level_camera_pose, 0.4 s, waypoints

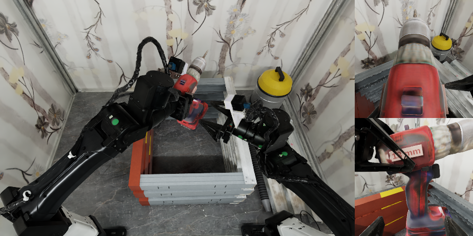R 90 518 379, -86 0 52, 52 -3 86, 73. L 13 459 409, 49 42 77, 85 -4 -52, 56. Camera 876, -1 82 57, 100 1 0
R522630345414500552552497586073 L503615352549542577585496448056

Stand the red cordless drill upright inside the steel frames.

R526633343415504553553498585074 L504610353551535579585495448014
